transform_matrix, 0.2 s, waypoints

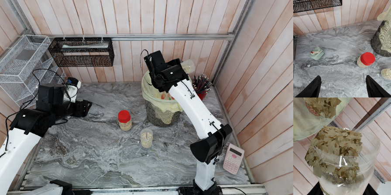R 430 -231 414, 70 -65 -30, 64 39 66, 56. L 320 218 327, 75 -20 -63, -26 -97 0, 74. Camera -121 -57 885, 64 -1 -77, -3 -100 -1
right matrix: 0.314 0.643 0.698 0.430 0.650 0.390 -0.652 -0.231 -0.692 0.659 -0.296 0.414; gripper: 0.056
left matrix: 0.605 -0.255 0.754 0.320 -0.159 -0.967 -0.200 0.218 0.780 0.001 -0.626 0.327; gripper: 0.074

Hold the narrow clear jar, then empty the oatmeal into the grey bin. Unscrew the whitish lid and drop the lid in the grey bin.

right matrix: 0.051 0.727 0.685 0.428 0.431 0.603 -0.671 -0.236 -0.901 0.330 -0.283 0.417; gripper: 0.043
left matrix: 0.569 -0.270 0.777 0.326 -0.159 -0.963 -0.218 0.217 0.807 0.001 -0.591 0.333; gripper: 0.075
